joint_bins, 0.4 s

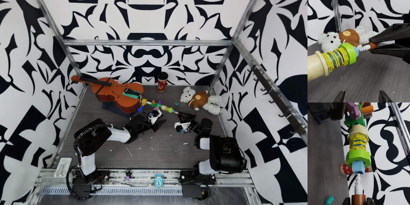R joints -7 84 16 62 -48 -79, 336 -217 163, 75 66 -6, 22 -16 96, 14. L joints -49 109 48 56 10 2, 310 -108 156, 50 -86 -12, -87 -50 -1, 35. Camera -137 -39 897, 61 -1 -79, 0 -100 1

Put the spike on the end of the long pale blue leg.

129 129 128 129 129 128 0 128 128 128 128 128 128 101
